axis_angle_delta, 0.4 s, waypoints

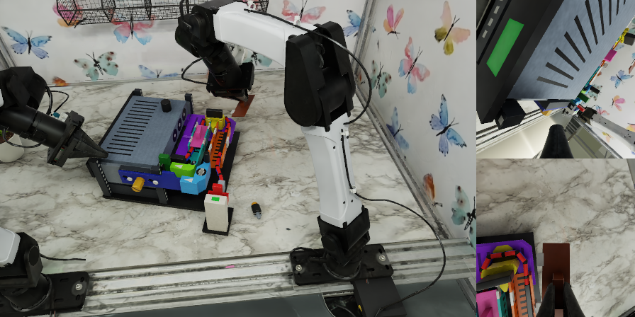R 366 -140 192, 32 -35 -88, -35 -91 23, 10. L 235 177 163, 5 -71 -70, 40 -63 67, 0. Camera -307 -70 685, 69 -6 -72, -10 -100 -1

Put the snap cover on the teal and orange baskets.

right position: -4.7 3.6 -1.4; rotation: -0.75 -0.22 0.62 8.0; gripper: 0.0
left position: 0.1 0.0 0.2; rotation: 0.33 -0.90 -0.28 0.5
